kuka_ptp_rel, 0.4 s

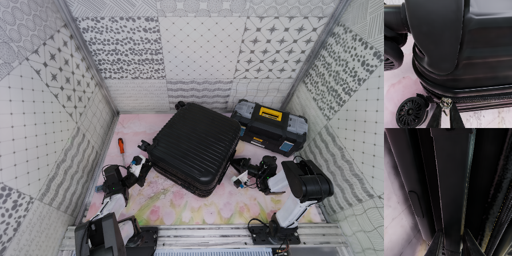R joints 2 101 17 63 -50 -108, 319 -160 76, 56 79 -25, 15 20 97, 22. L joints 19 63 13 17 51 29, 282 265 109, 75 -57 -35, -60 -80 1, 8. Camera -104 58 895, 62 -1 -78, -1 -100 0

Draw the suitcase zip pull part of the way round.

R: GRIP(0.0)
L: PTP_REL {A1 -10.39, A2 -14.56, A3 -2.64, A4 -8.68, A5 -13.85, A6 -7.66}
L: GRIP(1.5)
